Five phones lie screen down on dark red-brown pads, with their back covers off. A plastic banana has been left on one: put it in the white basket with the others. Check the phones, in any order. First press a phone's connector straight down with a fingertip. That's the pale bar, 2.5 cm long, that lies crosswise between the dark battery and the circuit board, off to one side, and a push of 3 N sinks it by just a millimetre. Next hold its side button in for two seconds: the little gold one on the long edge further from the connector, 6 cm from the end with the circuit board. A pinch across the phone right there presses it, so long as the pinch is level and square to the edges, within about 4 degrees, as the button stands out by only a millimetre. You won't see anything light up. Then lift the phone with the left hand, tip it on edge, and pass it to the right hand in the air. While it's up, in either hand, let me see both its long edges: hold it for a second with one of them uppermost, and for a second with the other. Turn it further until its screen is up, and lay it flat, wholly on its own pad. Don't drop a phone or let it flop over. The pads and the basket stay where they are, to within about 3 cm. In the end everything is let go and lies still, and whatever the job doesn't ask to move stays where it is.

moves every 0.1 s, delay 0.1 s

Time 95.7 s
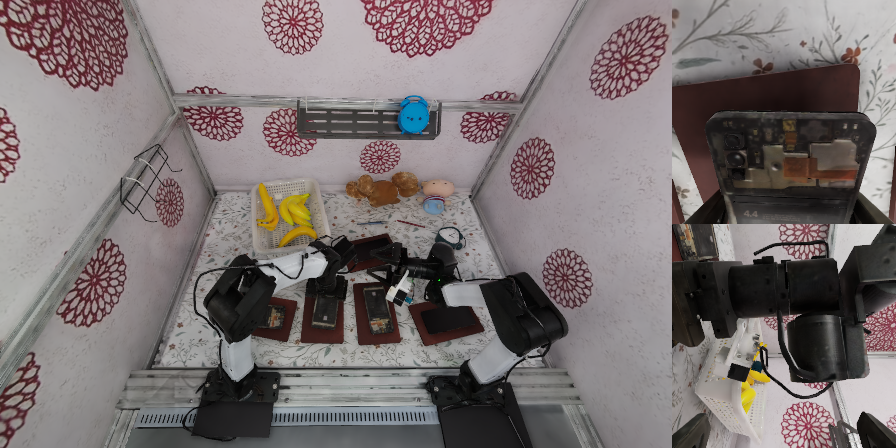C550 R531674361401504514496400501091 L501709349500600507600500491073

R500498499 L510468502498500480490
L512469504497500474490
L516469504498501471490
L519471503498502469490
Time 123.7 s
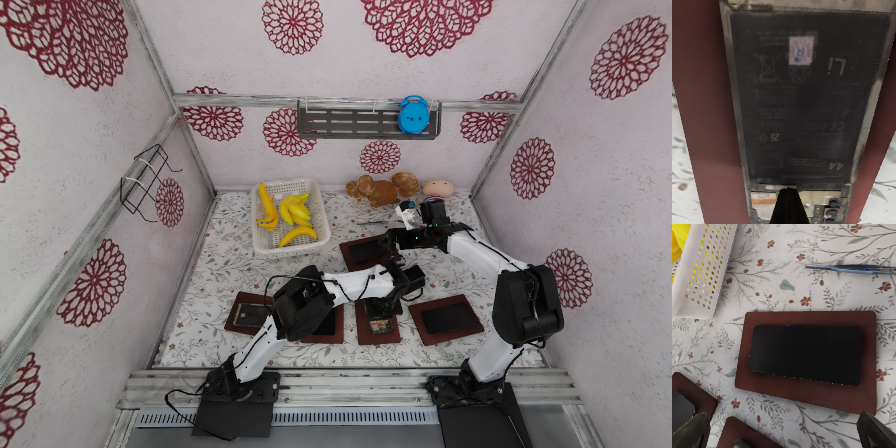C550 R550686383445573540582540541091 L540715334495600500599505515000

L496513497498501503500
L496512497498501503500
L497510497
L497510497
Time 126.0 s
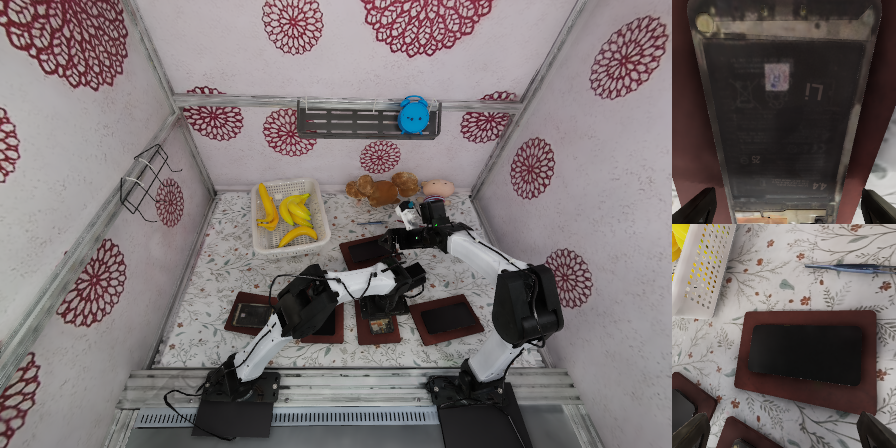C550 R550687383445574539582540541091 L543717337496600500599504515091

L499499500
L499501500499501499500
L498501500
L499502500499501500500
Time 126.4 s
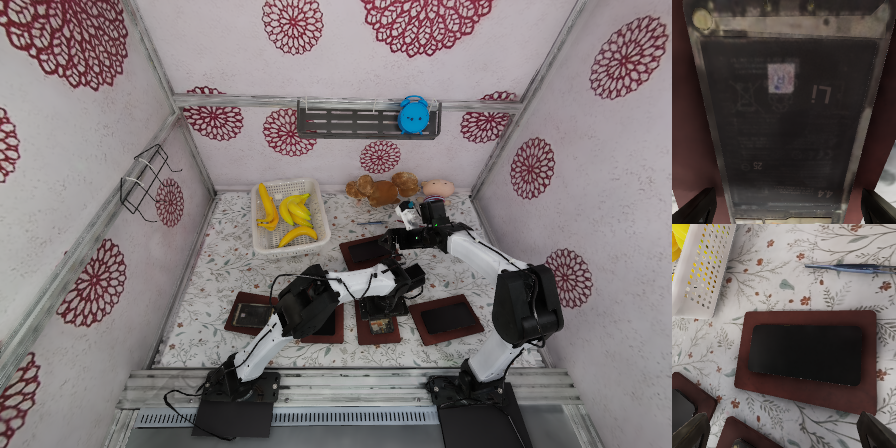C550 R550687383445574539582540541091 L542717337496600500599504515091

L498505500
L498504500
hold
hold
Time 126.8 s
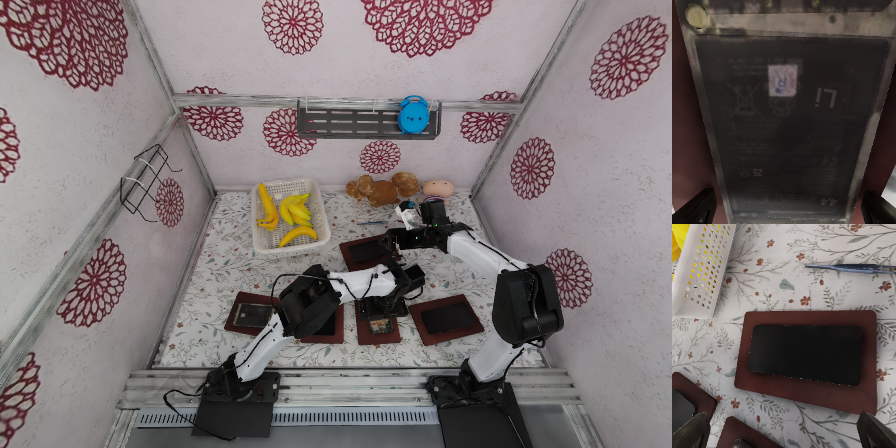C550 R550687383445574539582540541091 L542719336495600499599505515091

hold
L499499500499501500460
L499498500499500500460
L498499499499500501460
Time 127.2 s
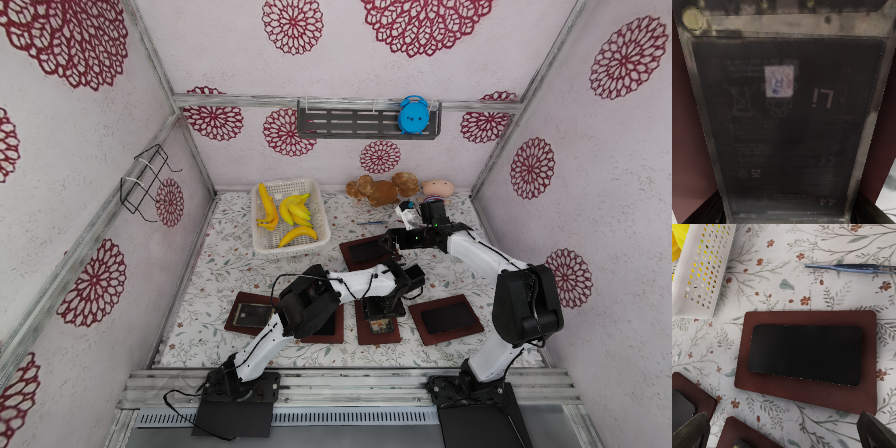C550 R550687383445574539582540541091 L542719337495600499599505514073

L499499500499500500460
L499498500499500500460
L499499500499500500460
hold
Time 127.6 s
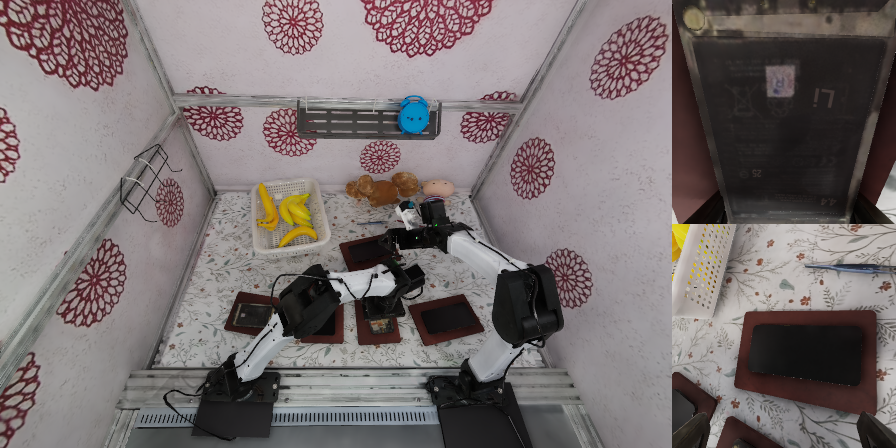C550 R550687383445574539582540541091 L542719337495600499599505513073

hold
L499498500
hold
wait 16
R499499498504498500500 L502493501501499498490
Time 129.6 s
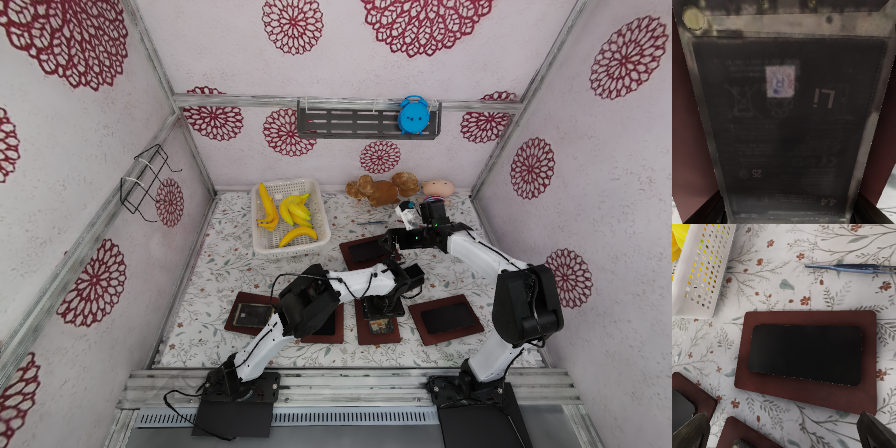C550 R550687383445574540582540541091 L542718336495600498599505513073

R498498497507496499500 L504486501502499496490
R496497494514492498500 L506476502504499494490
R495494491520489496500 L507466503505499491490
R493488490526486496500 L502462504505500491490
R492480494530485496500 L497461504505500491490
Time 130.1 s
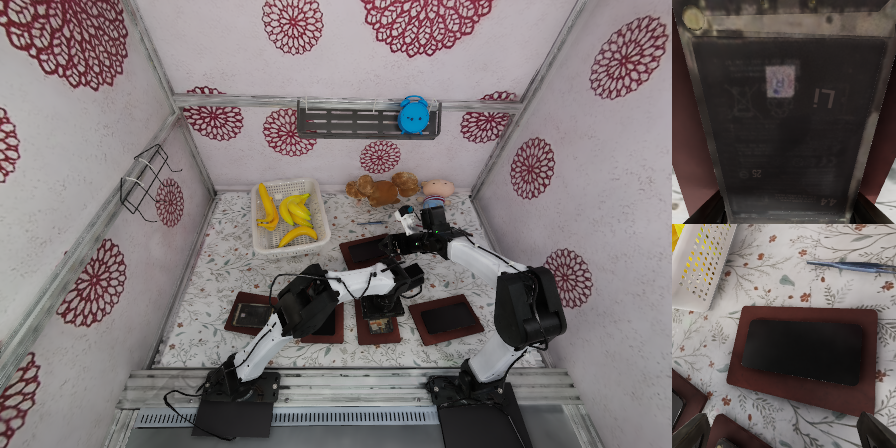C550 R551690381444571543580533549091 L541715337497600499599503514073

R490478495531484496500 L483466504504500492490
R488479495531483496500 L471473502503501494490
R488480493531483496500 L470474504503502487490
R487480492531483496500 L477471507504504478490
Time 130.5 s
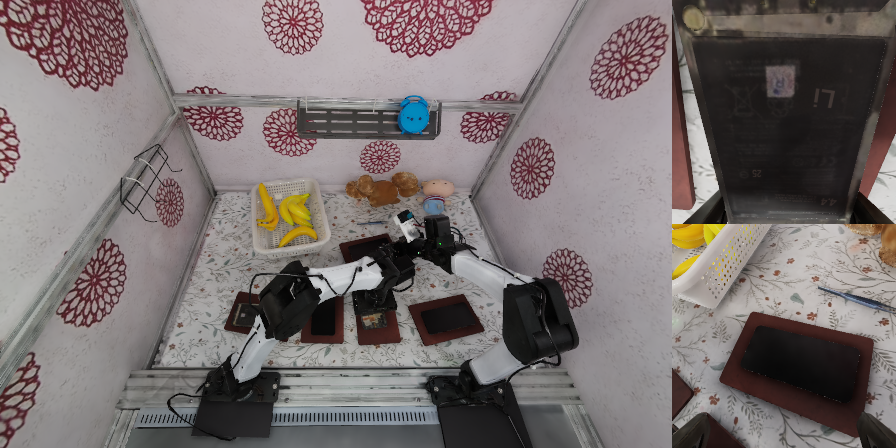C550 R550689380441562552574516566091 L530708336498600499599502517073

R487480491532483496500 L488468510506505469490
R486478491532483497500 L498466512507506464490
R486478491532482497500 L506466513508507462490
R486477490532482497500 L510467513508508462490
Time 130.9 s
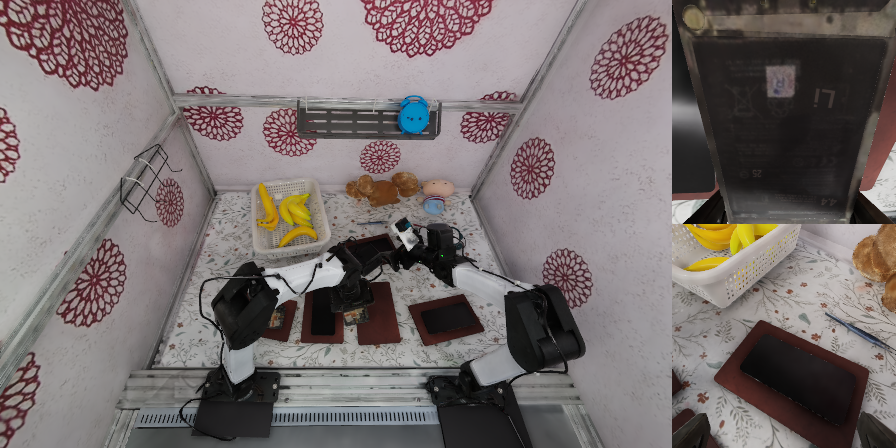C550 R549689378436552556564496577091 L519701338520598499596480519073

R486476489533482496500 L512467513509508462490
R487477487533483496500 L512465513509508461490
R487477487533483496500 L512463512510508460490
R487477487532483497500 L512461512511509460490
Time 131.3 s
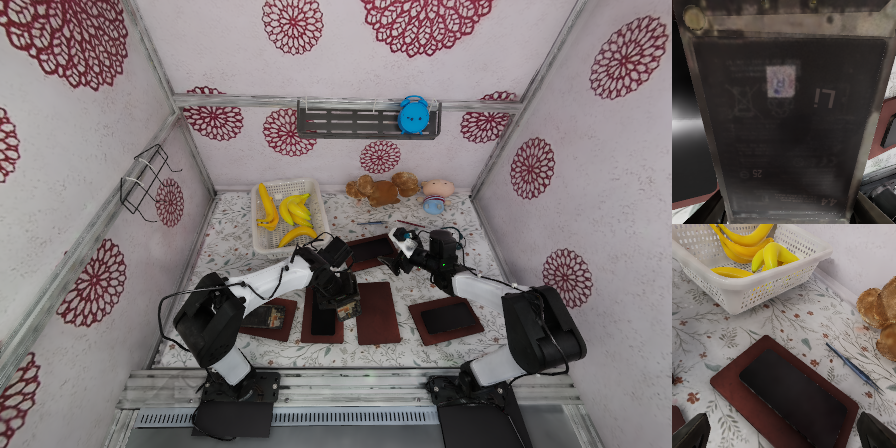C550 R547688377429540558551473582091 L515697340547588500587454520073

R487478486532483497500 L513459512512509460490
R488481486531483496500 L513456512513510460490
R489486485530483496500 L512455511513509459490
R489489484529483495500 L511453510514509459490
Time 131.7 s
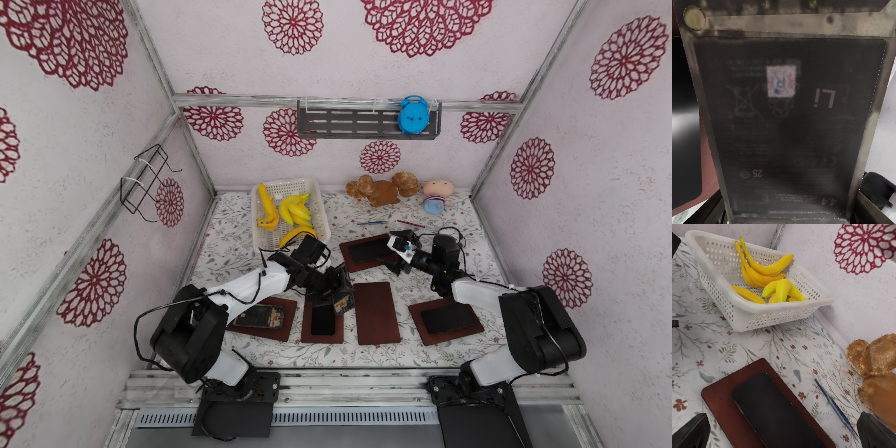C550 R545683376421526555538450578091 L513692343570571501570432521073

R490491483529484495500 L512452508515509460490
R491490484529484495500 L513450508516509461490
R491491484529485496500 L513450507516509464490
R491492484528485496500 L512451506516509467490
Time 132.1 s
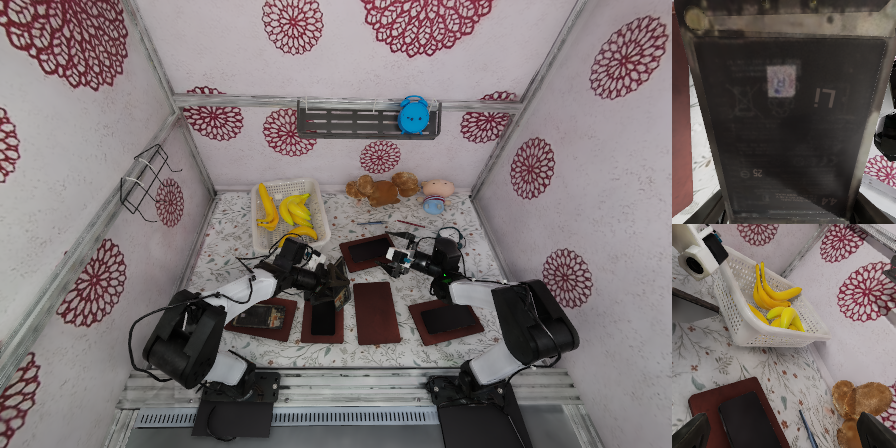C550 R542681375414517548524430567091 L513687345587549502548414520073

R491492482528485495500 L512453504516508470490
R492492482528485495500 L512458503515508473490
R492492482528485495500 L511463501514507476490
R492494483528485495500 L511465501514506478490
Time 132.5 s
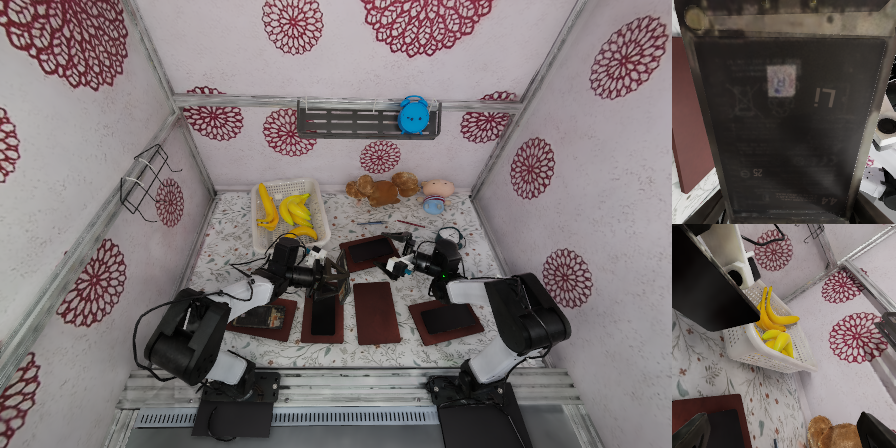C550 R540679373408509539513414550091 L515681347595531503530406518073

R491493484528485496500 L511465500515506479490
R490491485529485496500 L512464499515506480490
R490490486528486496500 L513465498515506482490
R489490486526487496500 L515466495515505483490
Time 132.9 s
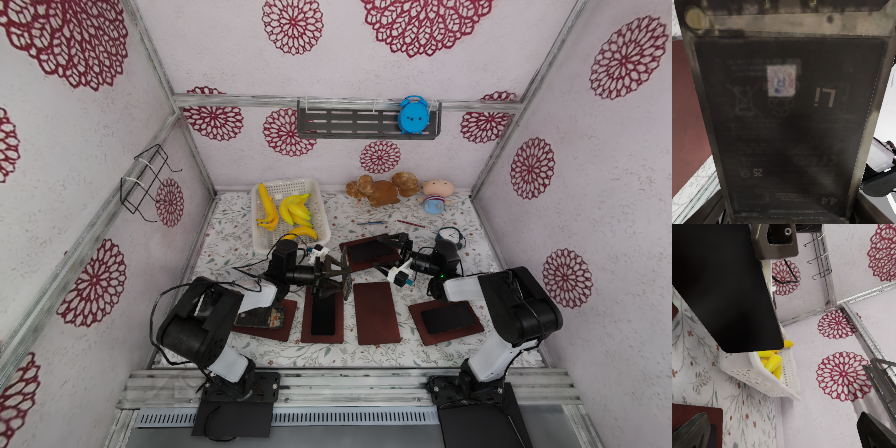C550 R537677371404505527504404529091 L517678350598518504517403518073

R489493487522488497500 L514469493516505485490
R490496489519490497500 L513472491515505488490
R490499490515491497500 L512474492515504490490
R489499490513492498500 L511475493514503491490
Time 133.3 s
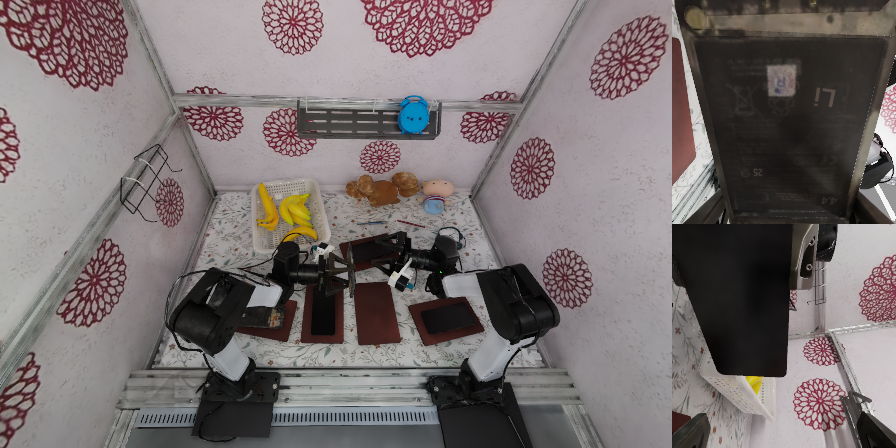C550 R535674370402503519499400510091 L521675349599512501511402516073

R488500491509494498500 L512477495514502491490
R488502492506495498500 L512478497514501492490
R491503494504497498500 L509477498514501492490
R494503496 L507476498514501492490
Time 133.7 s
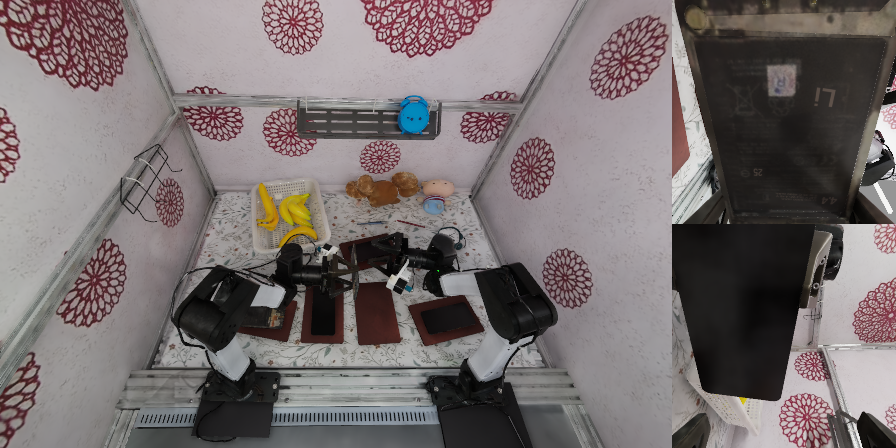C550 R532673369401502515498400500091 L523676348599511500511402517073

R497504497 L505475499515501492490
R497503497 L505476498515501493490
R497503497 L505475498515501493490
R497503497 L505475498515501493490
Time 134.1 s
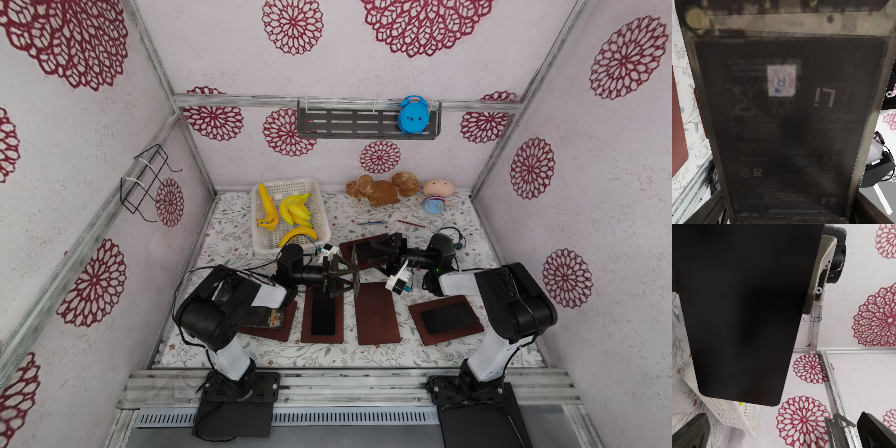C550 R532673369401503514497400499091 L524676348599510500510402517073

R497502497 L503476498514501493490
R498501498 L501479499513501493490
L500482499511500494490
L500486499509500496490
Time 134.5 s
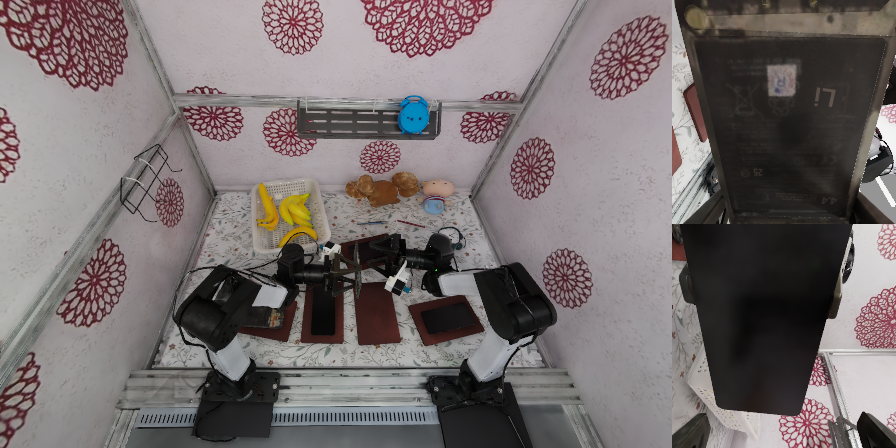C550 R531674368401504514496400500092 L524672348600507500507401510073

L500490499506500497490
L500493499504500498490
L500496499
L500498499
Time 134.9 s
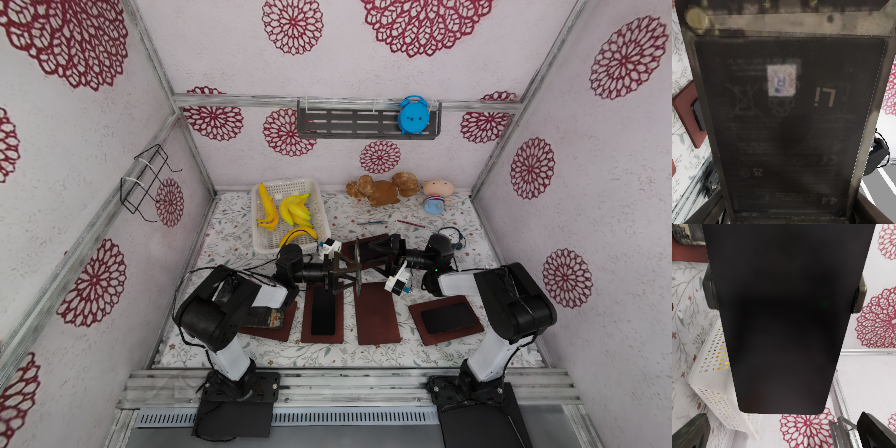C550 R531674368401504514496400500092 L525670348600504500504400504073

hold
hold
hold
L500502500
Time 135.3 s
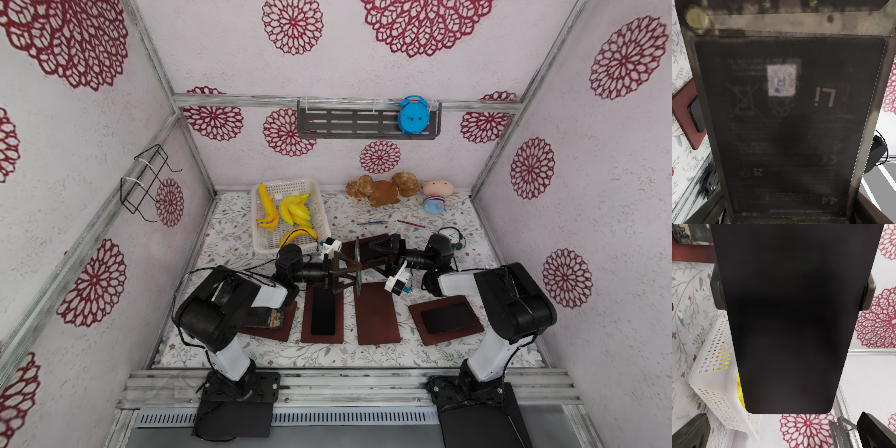C550 R531674368401504513496400500092 L525669348600503500503400503073

L500502500
L500502500
L500502500
L500502500
L500502500
R494499495500498501500 L500502500
R488499492499497501500 L500502500
R486499490499497501500
R487500491499497500500
R490500494
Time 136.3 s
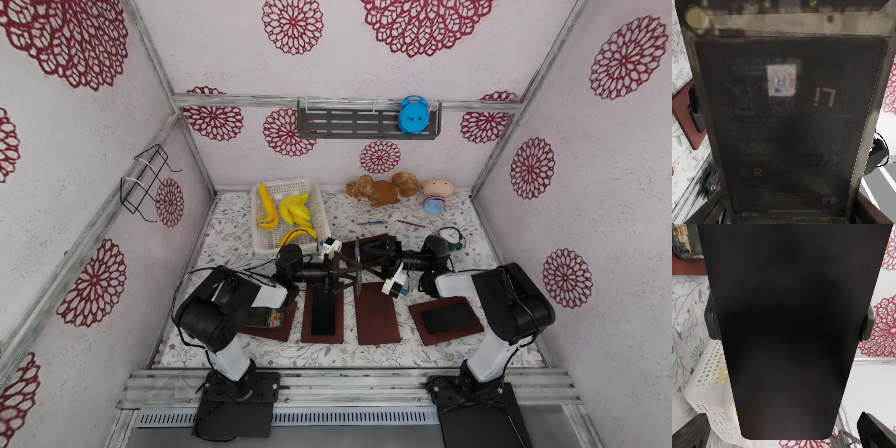C550 R527674364400503508497400500092 L525669348600504500504400504073

R492500496
R493500497499500500500
R494501498
R494502498
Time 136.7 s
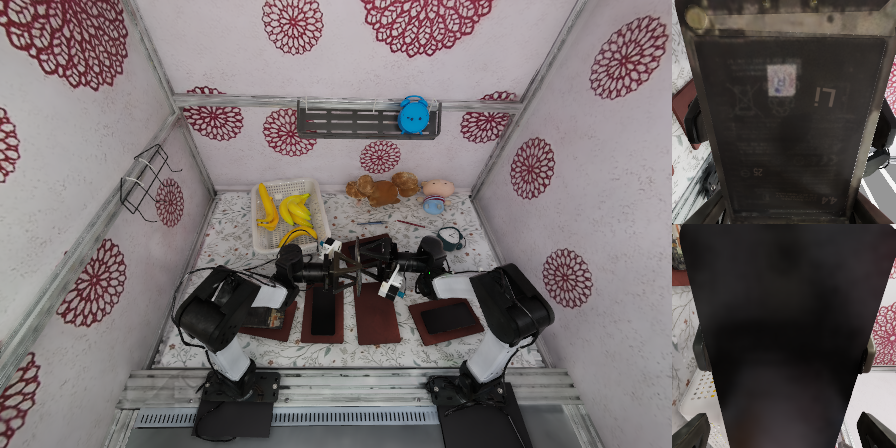C550 R524673362400503506497400500092 L525669348600504500504400504073

R494502498498500500500
R494502498
R495502498
R497502500
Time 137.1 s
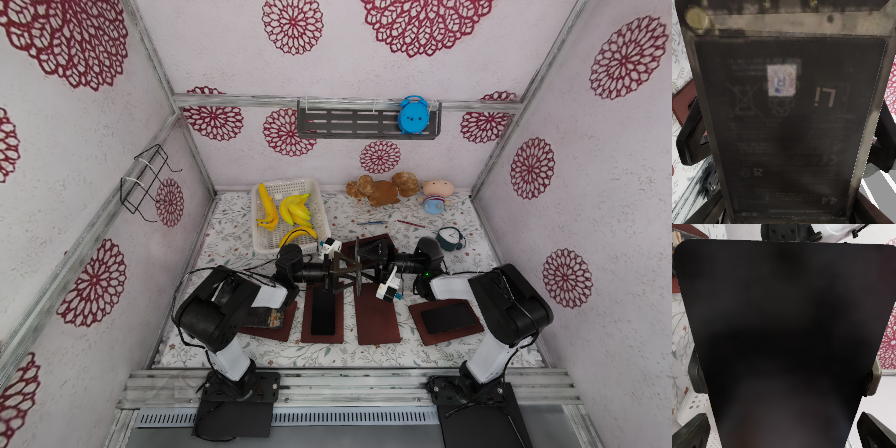C550 R522673361400503504497400499092 L525669348600504500504400504073

R499502502
R500502503
R500502502
R501502502
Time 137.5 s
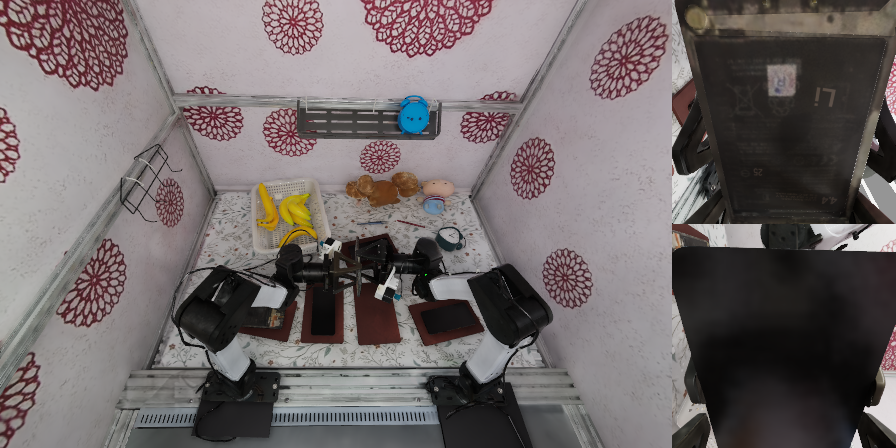C550 R521673361400503505497400499092 L525669348600504500504400504073

R501502502
R501502502
R501502501
R501502501
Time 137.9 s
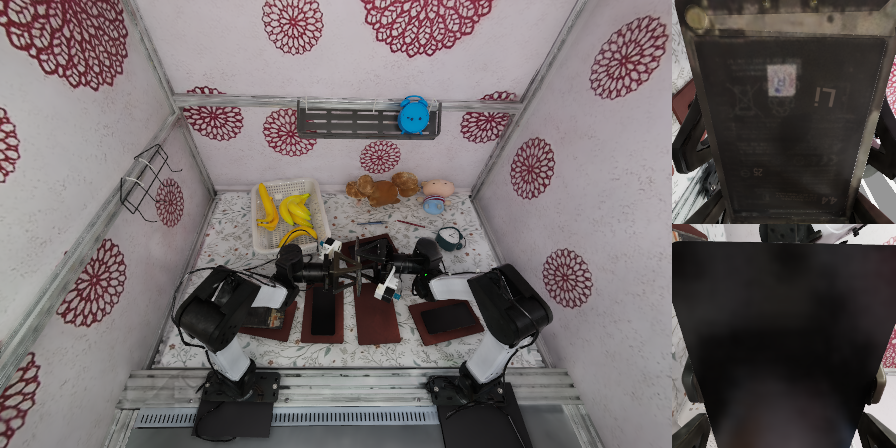C550 R521673361400503506497400501092 L525669348600504500504400504073

R500502500
hold
hold
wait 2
R500501500500499500460
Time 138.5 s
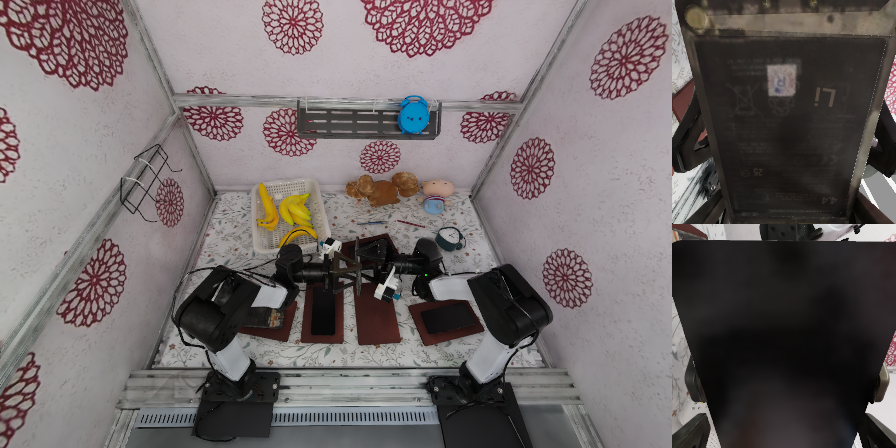C550 R521673361400503506497400501092 L525669348600504500504400504073

R500501500500499500460
R500501500500499500460
R500501500500499500460
R500501500500499500460
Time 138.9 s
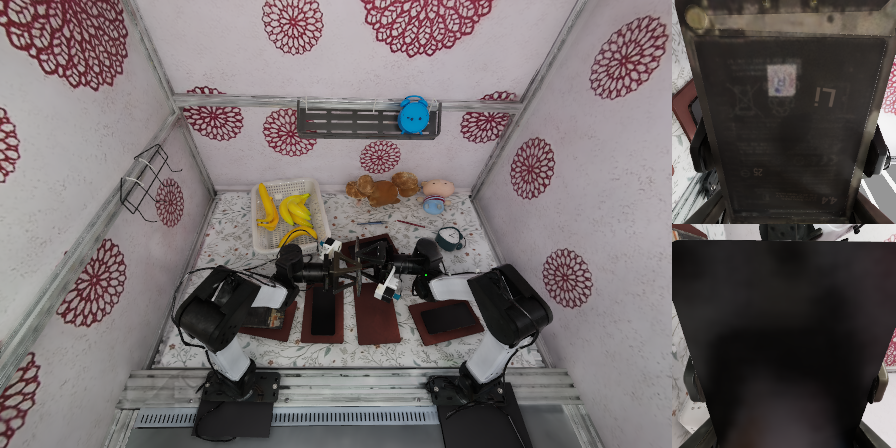C550 R521673361400503506497400501073 L525669348600504500504400504073

hold
hold
hold
hold
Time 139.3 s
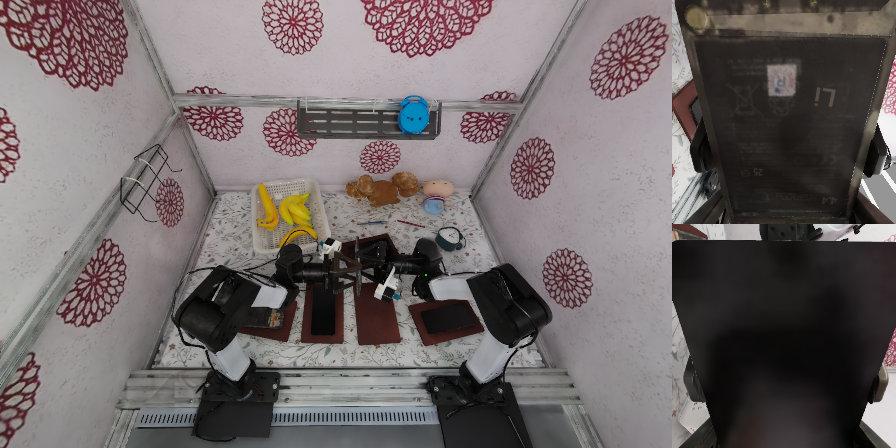C550 R521674361400503506497400501073 L525670348600504500504400504073

hold
L499499500500500500520
L499498500500500500520
L499498500500500500518
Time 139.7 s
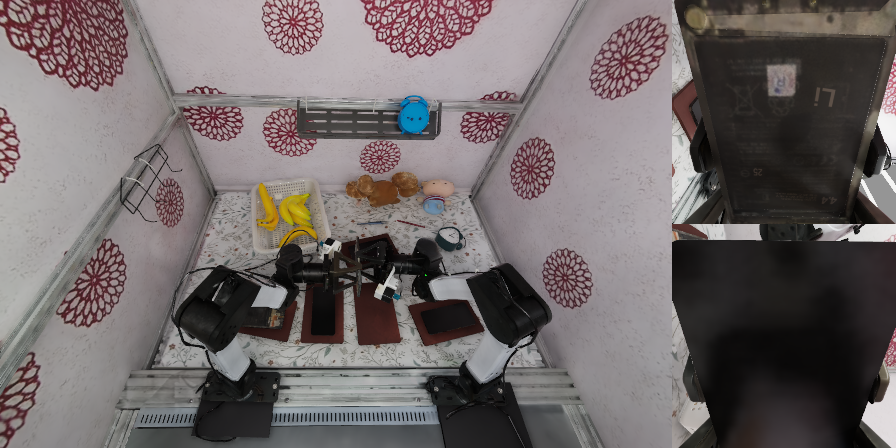C550 R521674361400503506497400502073 L525670348600504500504400504091

R500498500
R500496501 L492498499
R500496500 L484498499
R500496500 L471501499497498501500
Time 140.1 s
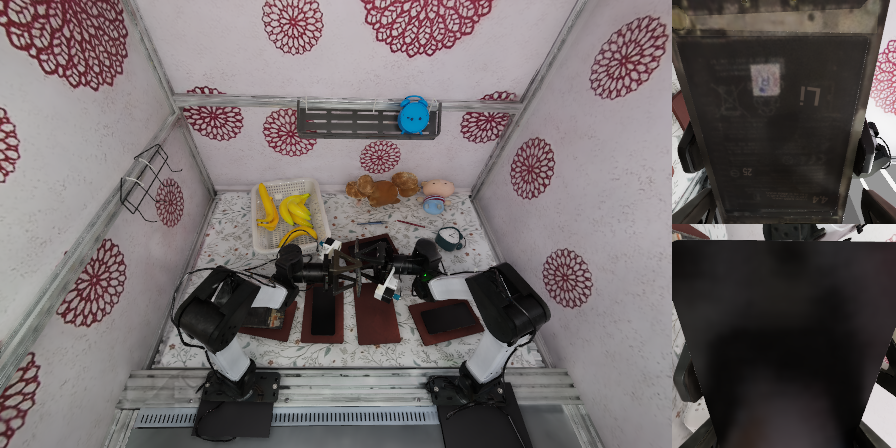C550 R521675361400504505497400502073 L523669348600503501503400503091

R500496500 L462505499494497502500
R500496501486500501490 L461510496489493504500
R500496500471500501490 L465513493483489505500
R500496500451500502490 L469518492479487507460
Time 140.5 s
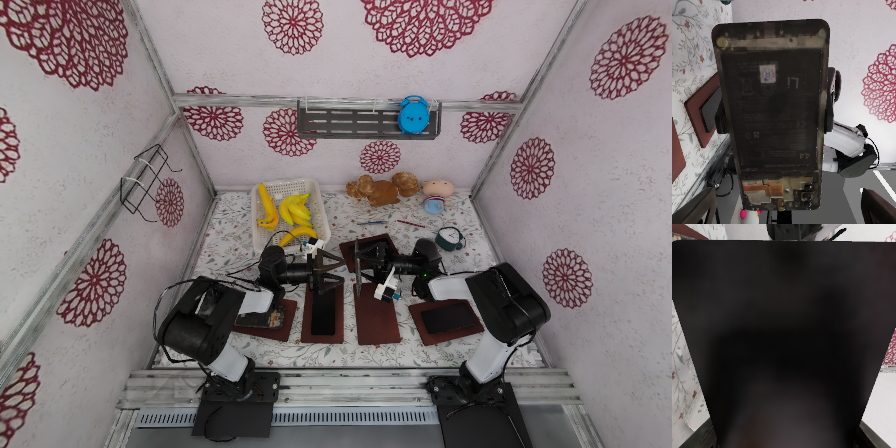C550 R521675361400504505497401512073 L511669348599505510504400507091

R500496500438500503490 L471521495476484508460
R500495500427501503490 L473525499474482509460
R500495500421500504490 L474529500473482509460
R500495500418500504490 L474531501473482510460
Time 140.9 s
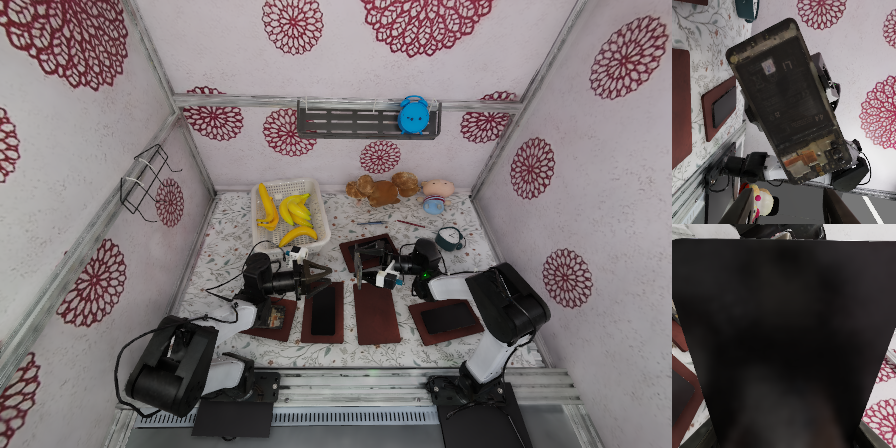C550 R521677358400505503499427568073 L503669345597512523507402521025

R500495500416501504490 L474533501473482510476
R499495500416500504490 L474533499473482511494
R500495500416501504490 L475534497474482511500
R500495500415501504490 L474535496473481512500
